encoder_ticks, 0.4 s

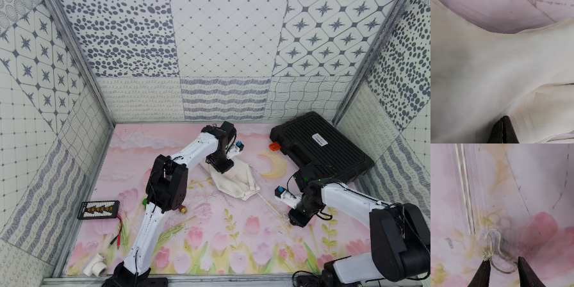R joints 11 82 41 -45 -3 -32, 219 -247 28, 3 7 -100, 70 -72 -3, 30. L joints -33 140 124 -65 3 19, 426 18 45, 8 -15 -99, -79 -61 2, 0. Camera -126 59 883, 64 -1 -77, -2 -100 0
2171,2985,2514,1538,2012,1681,30,1668,3640,3458,1310,2084,2266,0

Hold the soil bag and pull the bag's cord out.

2126,2842,2436,1457,2037,1704,0,1681,3681,3466,1306,2075,2274,0
